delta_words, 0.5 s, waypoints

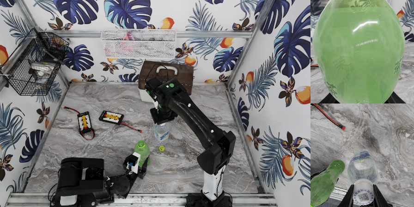R 33 655 418, -4 99 15, 94 -1 34, 29. L -60 789 312, 43 6 90, 90 2 -44, 58. Camera 885, 0 78 62, 100 0 0

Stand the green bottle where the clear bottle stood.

R right 0 close 10 L up 26 tipaway 0 close 40
